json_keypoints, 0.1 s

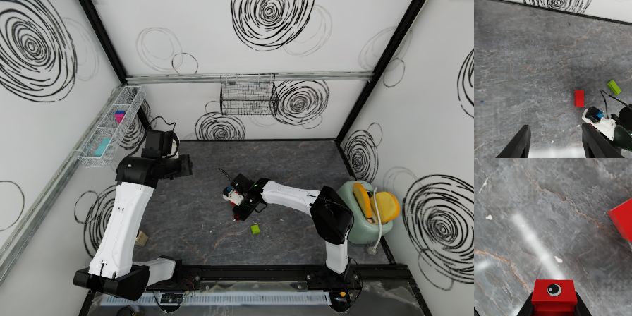R 232 52 60, -4 36 -93, 78 -58 -26, 31. L 296 244 336, 62 -15 -77, 3 -98 22, 48. Camera -125 55 885, 64 0 -77, -1 -100 -1
{"right": {"points": [236.9, 9.7, 172.0, 211.9, 67.0, 66.5, 251.4, 37.7, 53.5]}, "left": {"points": [222.3, 262.5, 428.9, 297.4, 211.1, 343.6, 295.1, 277.5, 328.8]}}

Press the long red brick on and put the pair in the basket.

{"right": {"points": [242.3, -12.9, 190.1, 235.0, 59.5, 94.1, 250.3, 48.8, 86.9]}, "left": {"points": [231.5, 239.1, 401.3, 295.9, 186.5, 308.2, 292.5, 253.3, 293.3]}}
